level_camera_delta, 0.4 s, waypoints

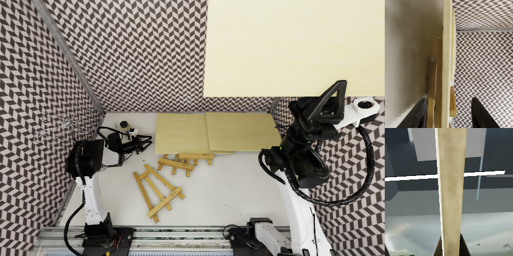R 246 193 249, 0 -100 4, 0 4 100, 9. L -248 803 568, 85 14 50, 15 -99 2, 40. Camera 881, -1 78 63, 100 1 0

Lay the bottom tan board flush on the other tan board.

R500500501500501500491 L520506516500498500501
